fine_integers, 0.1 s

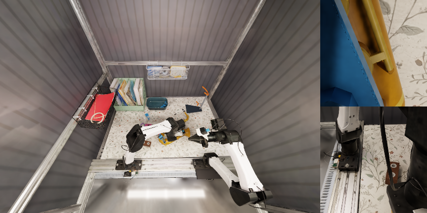R 94 -136 299, 1 96 -28, 100 -2 -2, 0. L 174 -29 107, 1 -1 -100, -98 -20 -1, 25. Camera -125 54 897, 63 0 -77, -1 -100 -1
9401,-13639,29932,-14383,-13953,-10556,0,17419,-2907,10655,24302,-19876,281,2518

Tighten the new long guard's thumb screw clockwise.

9410,-13636,29917,-14380,-13952,-10556,0,17449,-2984,11055,28816,-12258,193,2576
